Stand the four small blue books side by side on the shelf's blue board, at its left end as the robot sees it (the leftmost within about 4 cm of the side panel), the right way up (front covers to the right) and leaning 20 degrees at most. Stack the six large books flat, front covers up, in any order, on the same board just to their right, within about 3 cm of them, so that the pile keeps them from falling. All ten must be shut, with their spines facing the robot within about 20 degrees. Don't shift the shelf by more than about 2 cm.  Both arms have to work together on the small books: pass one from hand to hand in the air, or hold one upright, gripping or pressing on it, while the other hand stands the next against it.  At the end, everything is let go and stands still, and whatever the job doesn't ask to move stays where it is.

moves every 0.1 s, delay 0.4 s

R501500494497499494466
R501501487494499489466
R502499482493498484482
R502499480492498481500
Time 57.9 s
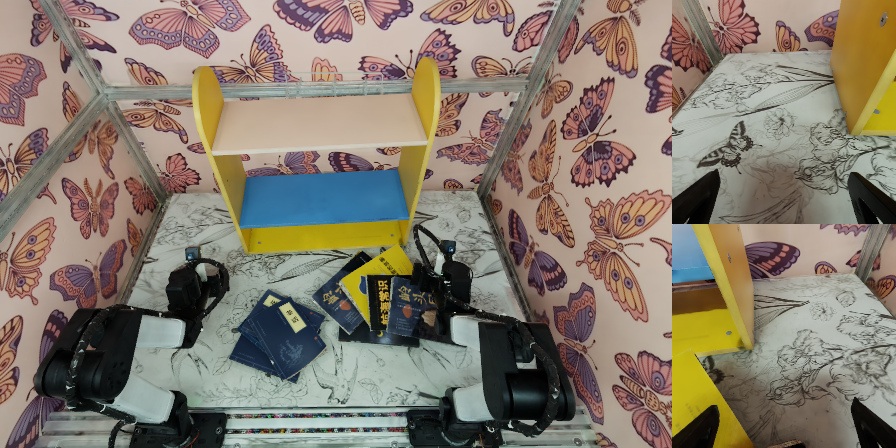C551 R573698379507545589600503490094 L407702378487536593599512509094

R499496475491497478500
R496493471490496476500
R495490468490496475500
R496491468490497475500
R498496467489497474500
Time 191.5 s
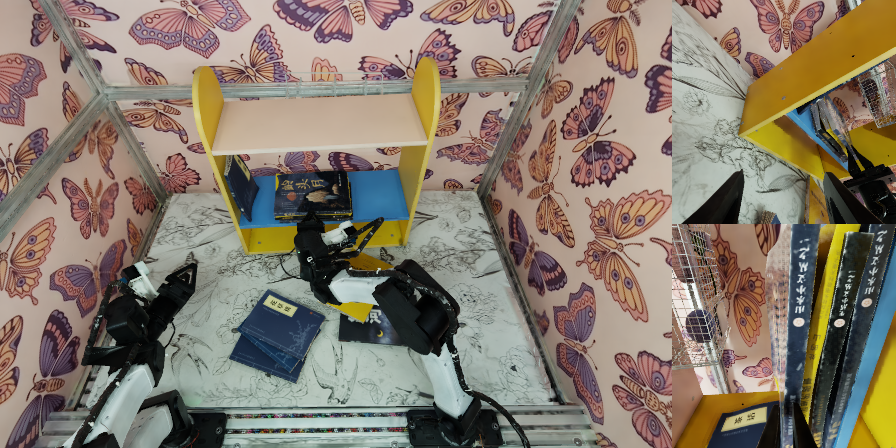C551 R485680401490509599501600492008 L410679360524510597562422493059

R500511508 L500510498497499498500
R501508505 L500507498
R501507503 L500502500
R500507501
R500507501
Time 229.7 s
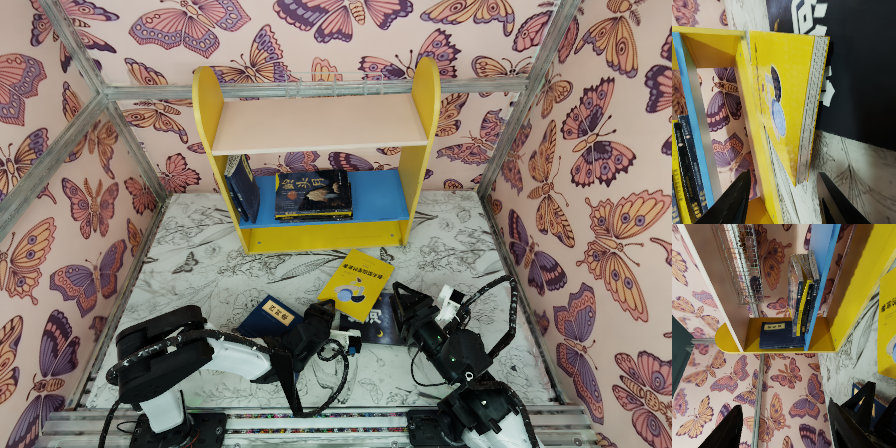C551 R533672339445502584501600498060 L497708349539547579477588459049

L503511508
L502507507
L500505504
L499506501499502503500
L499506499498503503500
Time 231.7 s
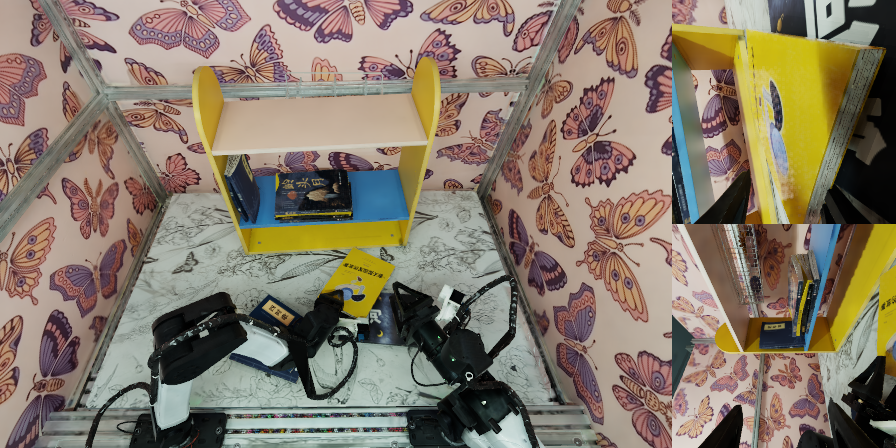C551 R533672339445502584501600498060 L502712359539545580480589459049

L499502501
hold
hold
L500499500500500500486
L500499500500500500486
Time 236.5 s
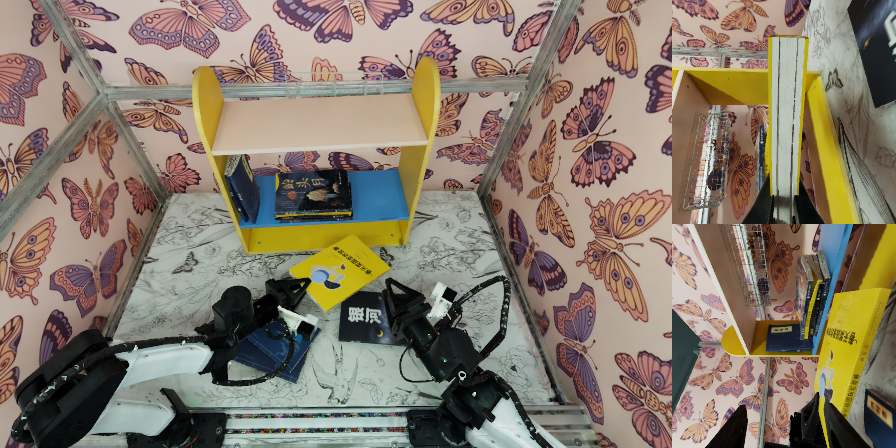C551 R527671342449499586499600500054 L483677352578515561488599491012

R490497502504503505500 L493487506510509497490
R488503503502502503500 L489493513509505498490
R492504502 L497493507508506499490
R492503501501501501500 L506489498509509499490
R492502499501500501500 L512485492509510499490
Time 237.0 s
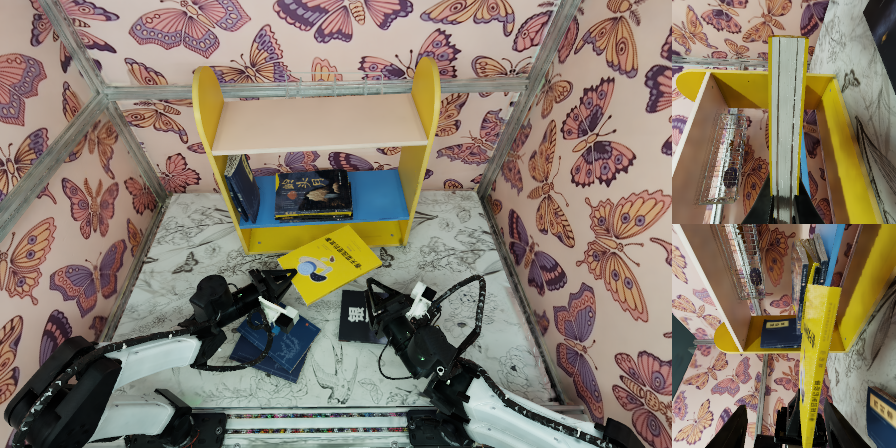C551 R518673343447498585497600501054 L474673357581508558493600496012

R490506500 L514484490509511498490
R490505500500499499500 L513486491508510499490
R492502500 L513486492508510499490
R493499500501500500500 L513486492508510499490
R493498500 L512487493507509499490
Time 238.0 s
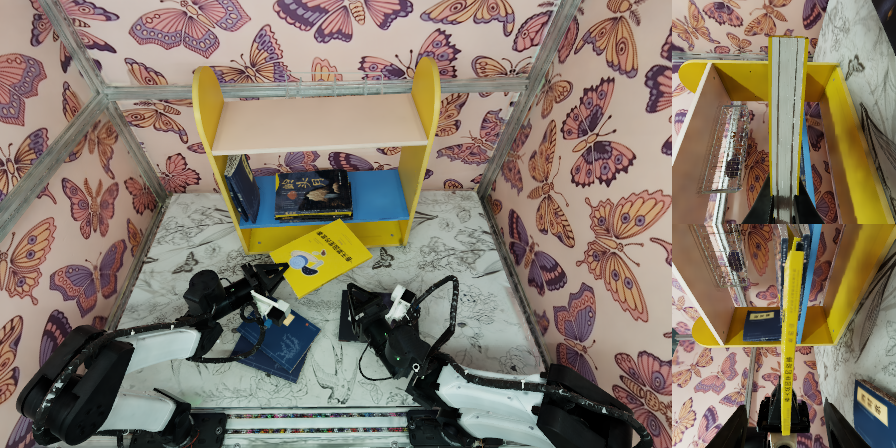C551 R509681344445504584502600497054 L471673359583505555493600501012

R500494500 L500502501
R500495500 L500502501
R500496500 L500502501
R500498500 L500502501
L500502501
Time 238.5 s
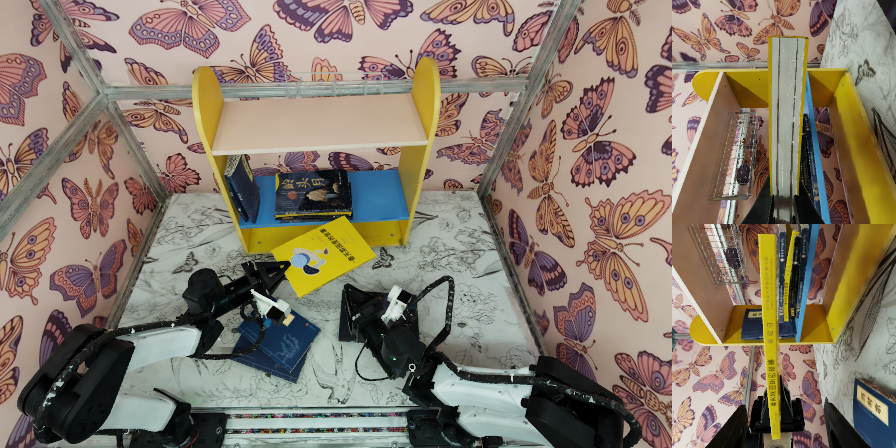C551 R508681344445503584502600497054 L472671358584502554494600505012

hold
hold
hold
hold
R493498510500497500494
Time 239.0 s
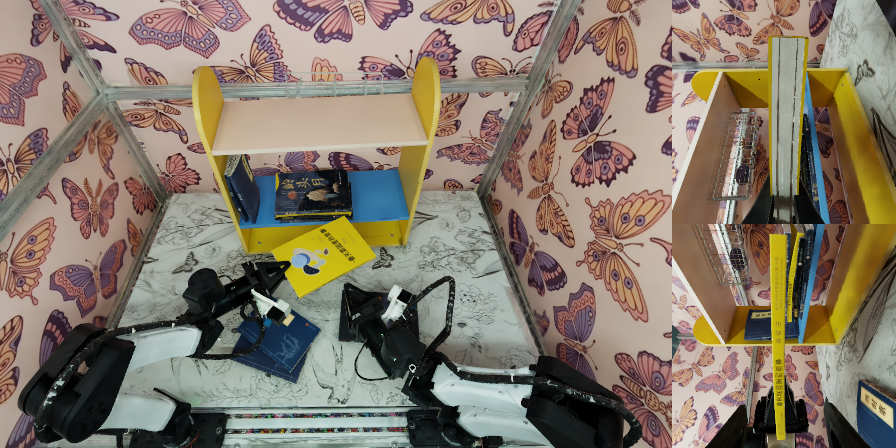C551 R508680344446502584501600498054 L472671358584502554494600504012

R487496518501495500494
R485495520501494501500
R486496518501495501491
R488496514501496501491
R490497514501497501495
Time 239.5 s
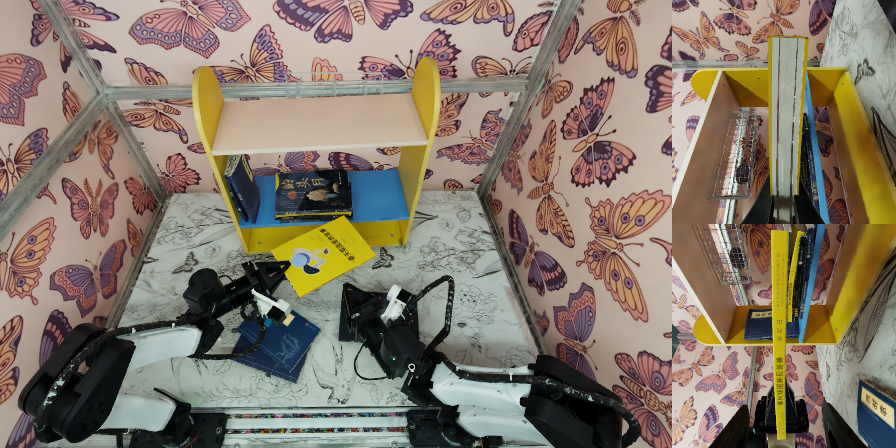C551 R506680346446503584502600498048 L472671359584502554494600504012

R494498510
R496499509
R497499508500499501500
R497499510
R497500510500500500500
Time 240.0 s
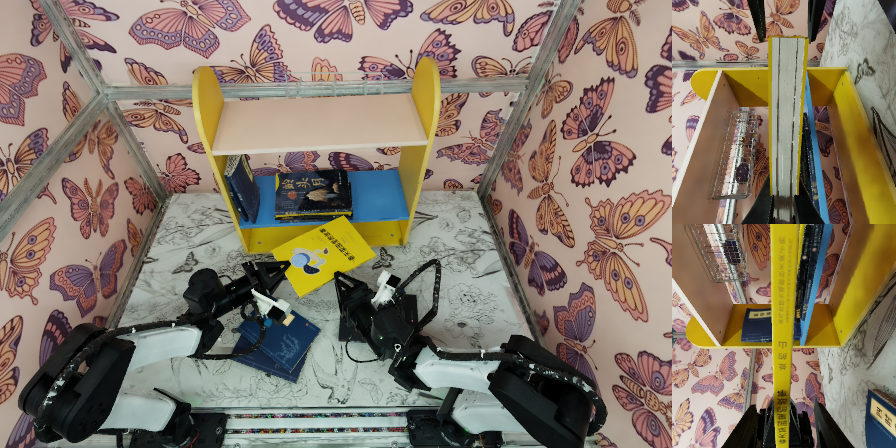C551 R502679353443503582502600498040 L472671359584502554494600504012

R498501510
R498502510500501500500
R499501507500501500486
R500500505500500500486
R502499503500500500492
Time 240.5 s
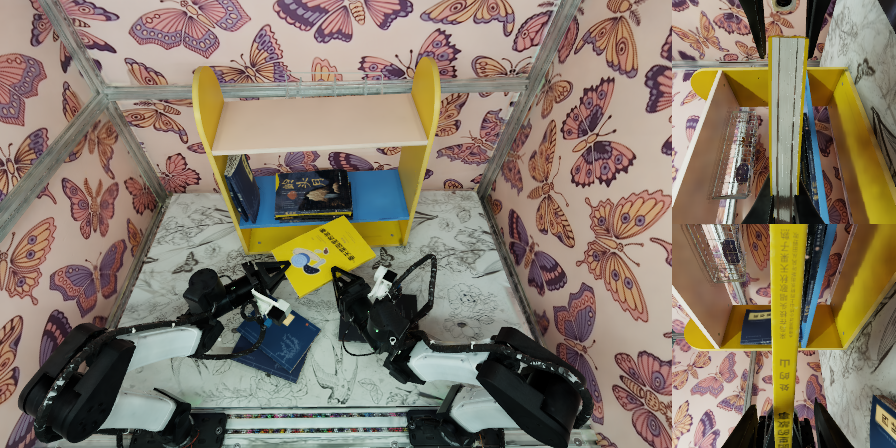C551 R500679356444503582502600498040 L472671359584502554494600504012

R502500503
R502500503
R502500503
R502500502500500500490
R500500501500500500490
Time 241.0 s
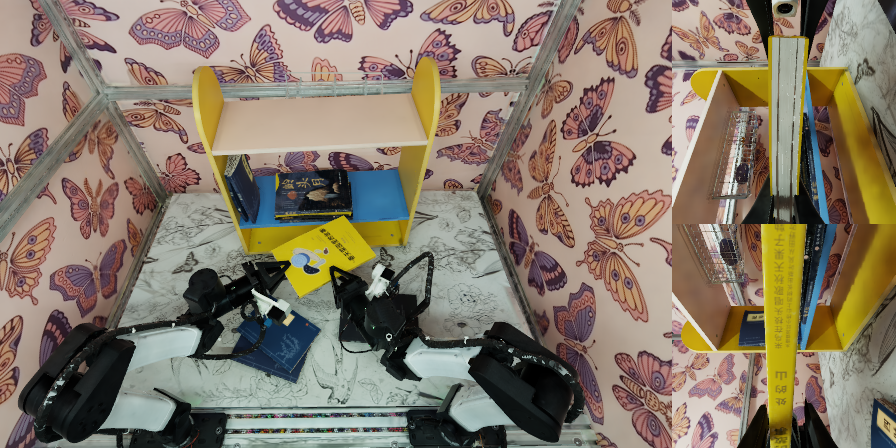C551 R500679357444503583502600498025 L472671359584503554494600504012

R500501500500499500495
hold
hold
hold
R500501500500500500493
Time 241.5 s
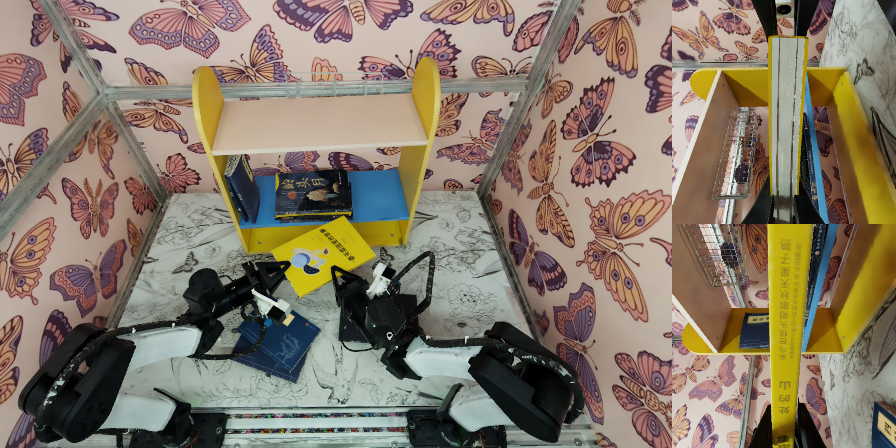C551 R500679358444503583502600498016 L472671359584503554494600504012

R500501500500500500493
hold
hold
hold
R500501500500501499488
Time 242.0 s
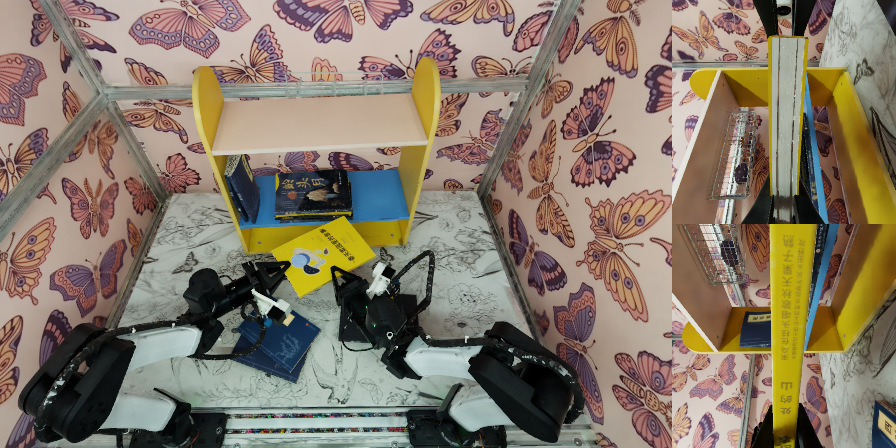C551 R500679358444502583501600498012 L472671359584503554494600504012

hold
hold
hold
hold
hold
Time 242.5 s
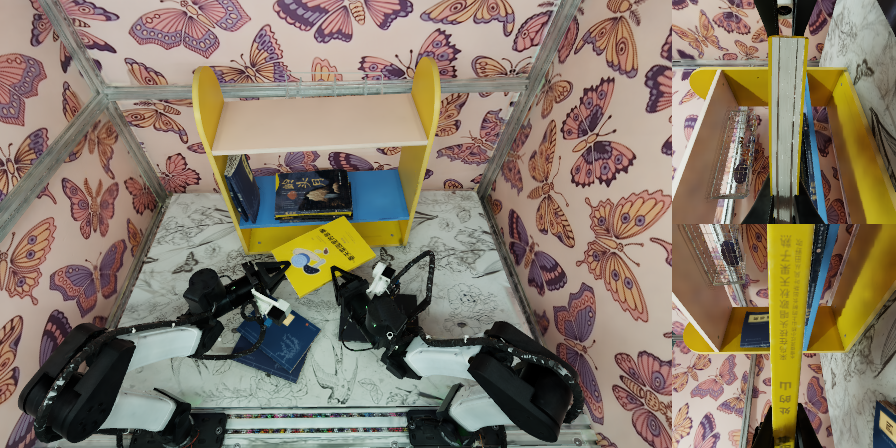C551 R500679358444502583501600498012 L472671359584503554495600503012

R501502501
R501502501
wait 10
L500500500500500500527
L500500500500500500527
L500500500500500500521
R500495499500499503490
R500495499500499503490
R500495499500499503490
R500495499500499503490 L492504490495503499500
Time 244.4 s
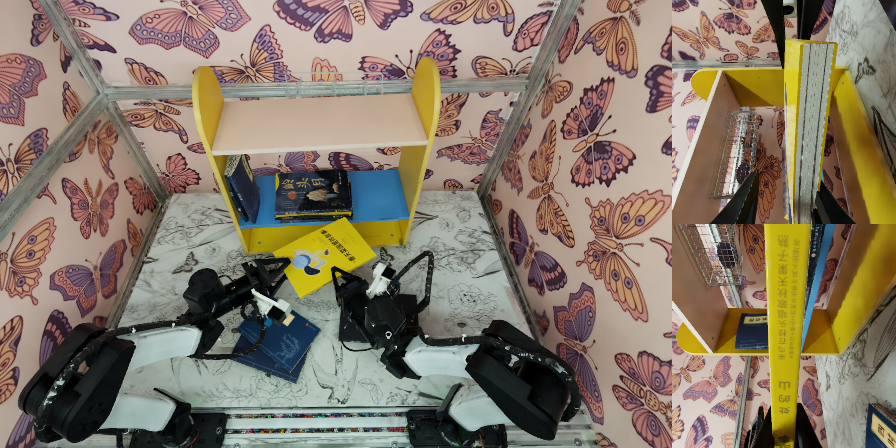C551 R500681358445504583504600498012 L472671359584502554494600505037

R500495499500499503490 L483507479492505499500
R505496501500503503490 L474508478490501497500
R511497504500507502490 L468509481489496496500
R516499508500511501490 L467512487488491495500
R519497509501513501490 L466518491485488496500
R507490510501515502490 L471527488479486494540
R495484511502517503490 L474531487474483491540
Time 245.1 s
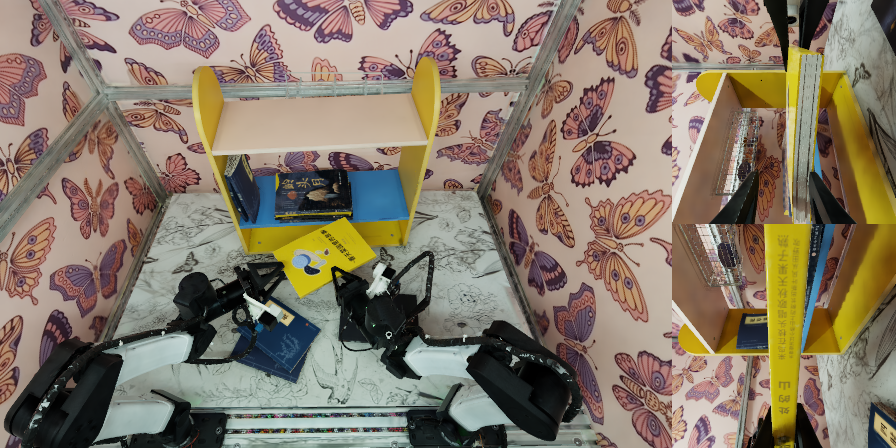C551 R501681359447505584504600497012 L466669354584500554497600504038

R484478513502519503490 L478536486471481489522
R479476514502520504490 L480539488469480488500
R483479514502522503490 L482541488469480488500
R486482514501523502490 L481543490468479488500
R480484513501518502490 L480544492469478488500
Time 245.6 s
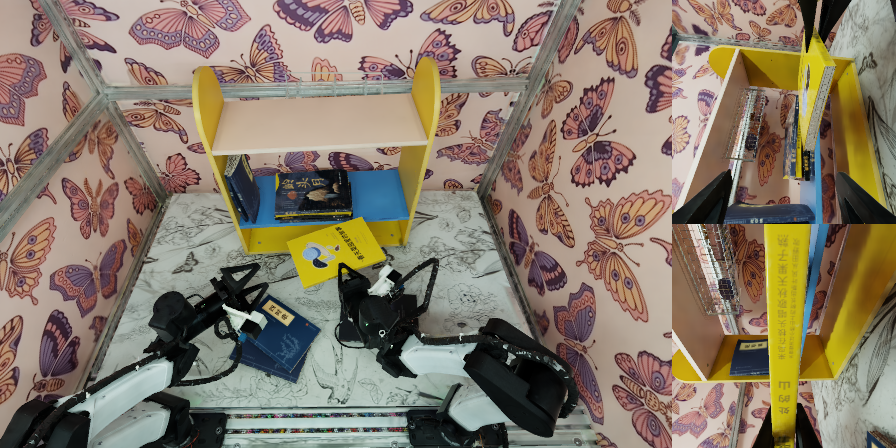C551 R503680362464507593505600495012 L457667348576497565507600495078

R473484511501512502490 L480545494471479489500
R474488508501507502490 L480545498474481493500
R483495503500503501490 L480546497474481492500
R492500500 L481543494475480491500
R496502499 L489539490479486493500
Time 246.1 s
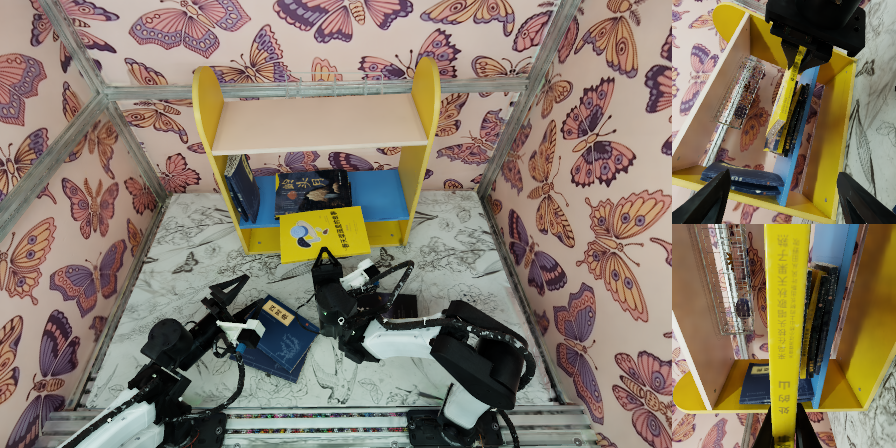C551 R493671367487503599501600497012 L455668340565498576529593478078

R494501499 L492536492483490498500
R493500499 L493535496486493502500
R493500499 L495530496489496503500
R493500499 L498526496491498503500
R494500499 L499523496492499503500
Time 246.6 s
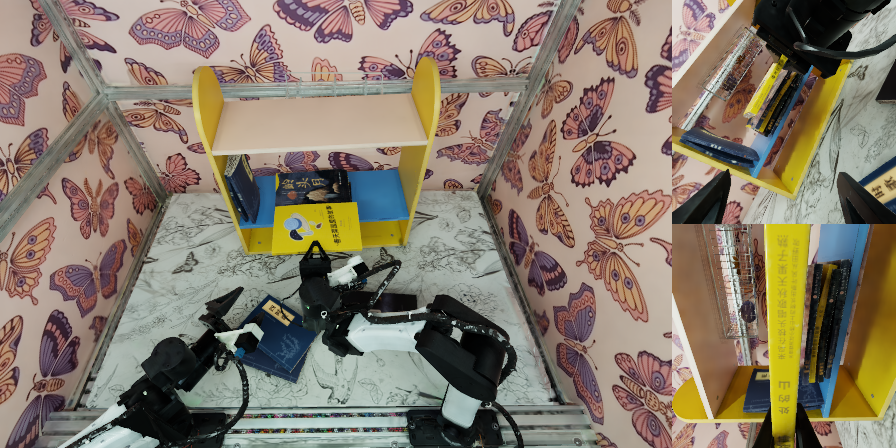C551 R490670368491503600501600497012 L454672335557504582544583466079

R495501500 L501522495493499503500
R497500500 L501519495494500502500
L500518496495499502500
L497517499495498502500
L496518500495497503500
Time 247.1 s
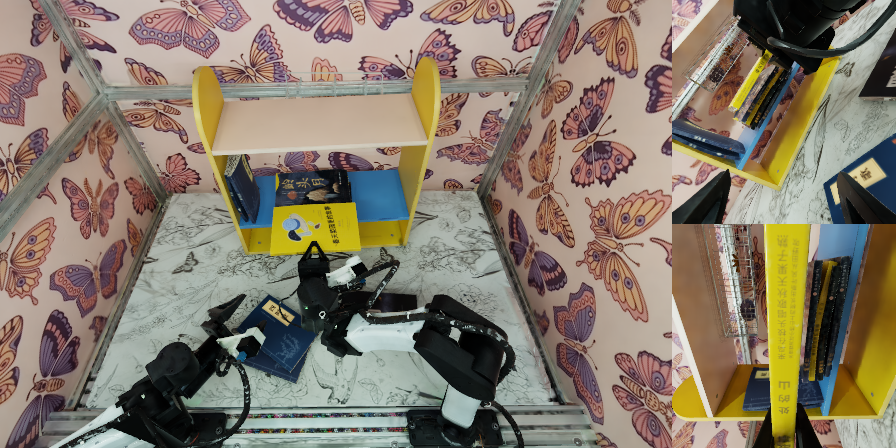C551 R489670368490503600501600497012 L455675333558509581543581460079

L495518501496497503500
L495517501496497503500
L495517502496497503500
L496518502496497504500
L496517501496498504500
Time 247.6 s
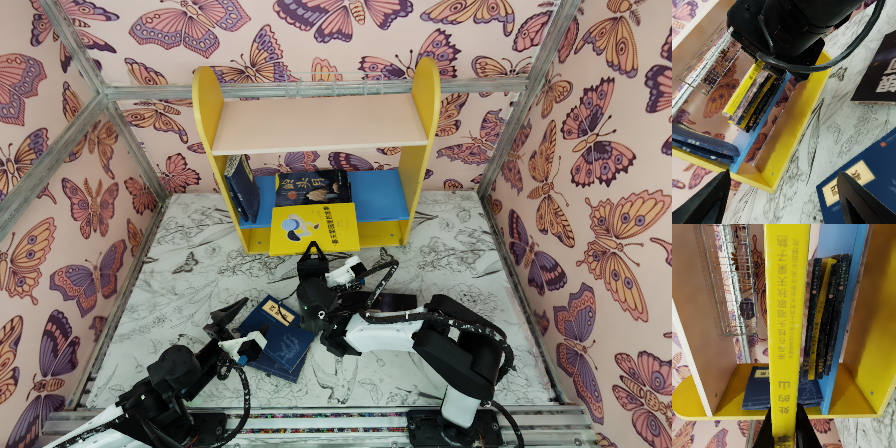C551 R489670368490503599501600497012 L456675331559509580543580459079

L497513501497499503500
L498507501
L499503501
hold
hold
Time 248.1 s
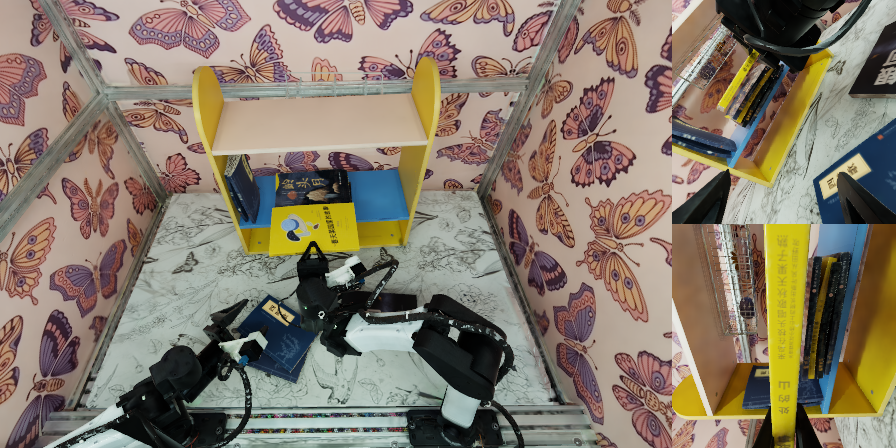C551 R489670368490503599501600497012 L455679332558513581542580457079

hold
hold
hold
R498500506500499500490 L497501499497496496500
R496500512500498500490 L493503500495492493500
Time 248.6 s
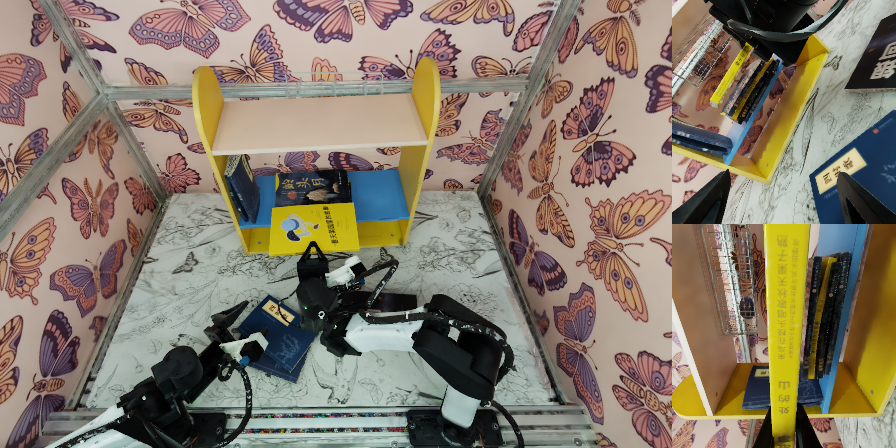C551 R489670368490503599501600497012 L455680332557514581541580457079

R494501517500497500490 L488506501492487491500
R494505520499497499490 L485508502491485491500
R497507523499497499490 L482509503490483491500
R497506523499497499490 L480509504490482490500
R497507531499498499490 L485510498488484489500
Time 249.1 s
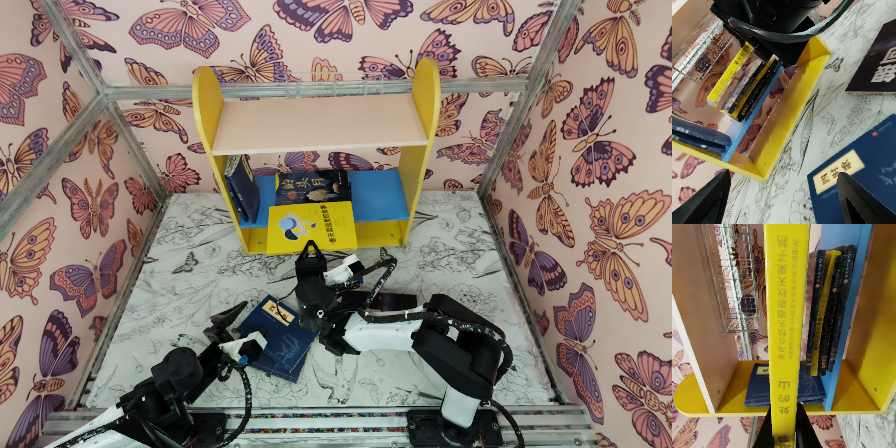C551 R486669370487502599500600498012 L454680331556514582547576455079

R498508539 L490510493487486487500
R499508538 L494508491489489489500
R502508540 L494507491489489489500
R502507541498501499490 L495504491489489489500
R501505538 L496501492490490490500
